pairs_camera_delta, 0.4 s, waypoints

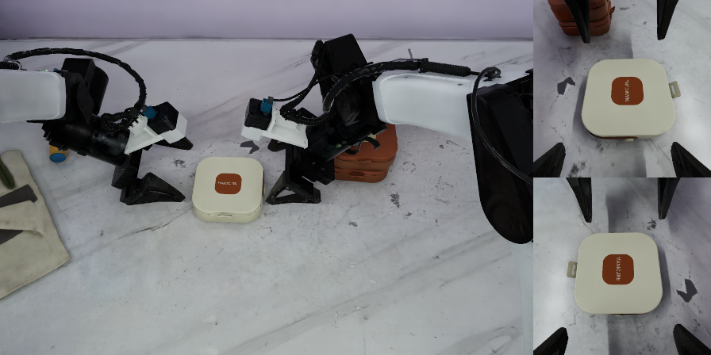R 13 -9 833, -66 44 61, 4 -79 61, 94. L -132 -12 850, 82 34 45, -4 83 -56, 92. Camera 724, -1 -59 -80

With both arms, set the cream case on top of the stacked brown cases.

R: position x=-2 y=+2 z=+5 rotation rx=+0.2 ry=+0.4 rz=+0.0 grip=-1 | L: position x=+3 y=+2 z=-9 rotation rx=-3.1 ry=+2.0 rz=-1.4 grip=+1
